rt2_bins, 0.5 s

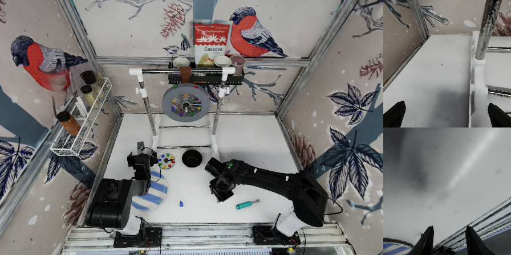R 155 -44 65, -15 18 -97, -85 -52 4, 39. L 379 337 98, 89 28 -36, 25 -96 -12, 99. Camera -93 87 894, 63 -2 -77, -1 -100 1

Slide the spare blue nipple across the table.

0 133 185 132 151 139 158 152 128 128 128 128 128 128 1
